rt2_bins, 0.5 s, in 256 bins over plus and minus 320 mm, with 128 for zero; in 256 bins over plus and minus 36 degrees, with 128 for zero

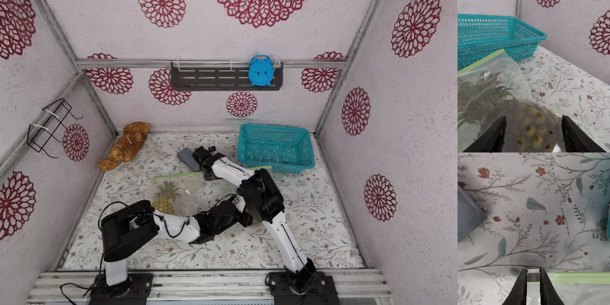R 451 -21 38, 50 -12 -86, 7 -98 18, 13. L 252 -160 122, 60 -75 -30, -73 -66 19, 61. Camera -133 -62 883, 64 -1 -76, -1 -100 0

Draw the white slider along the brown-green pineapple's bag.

0 122 110 132 128 128 128 255 122 128 125 129 128 127 85
